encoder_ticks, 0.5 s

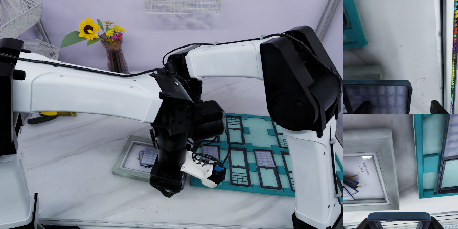R joints 43 116 93 -76 -15 56, 224 -37 80, -31 7 -95, -25 -97 1, 53. L joints -67 107 82 -67 1 35, 124 -9 85, -3 3 -100, -97 23 4, 60. Camera -148 -32 558, 73 5 -68, 5 -100 -2
2540,3372,3102,1184,1882,2683,53,1280,3270,2984,1283,2055,2450,60

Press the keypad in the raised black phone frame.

2540,3374,3104,1182,1879,2683,40,1273,3257,2940,1327,2055,2448,60
